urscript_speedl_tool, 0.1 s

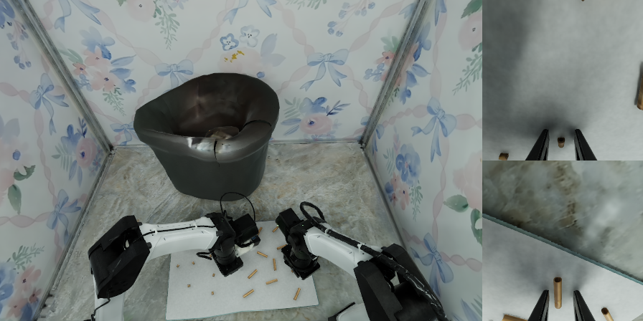R 136 857 299, 0 100 0, 53 0 -85, 24. L -79 860 312, 0 100 1, 52 0 -86, 25. Camera 876, -3 75 66, 100 4 0

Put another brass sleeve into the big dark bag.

speedl(in_tool([0.000, 0.000, 0.000, 0.00, 0.00, 0.00]), a=5) # right
rq_move(186) # right
speedl(in_tool([0.000, 0.000, 0.000, 0.00, 0.00, 0.00]), a=5) # left
rq_move(187) # left
